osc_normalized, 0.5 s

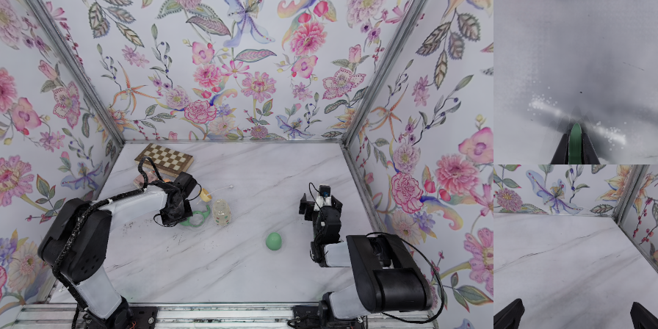R 366 -330 91, 95 -18 -27, -16 -98 9, 93. L 318 193 21, 17 14 -98, 39 -92 -6, 10. Camera -62 -63 798, 64 0 -77, 0 -100 0

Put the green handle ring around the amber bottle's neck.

[0.000, 0.000, 0.000, 0.000, 0.000, 0.000, -1.00, -0.237, 0.021, 0.112, -0.008, 0.003, -0.142, 1.00]
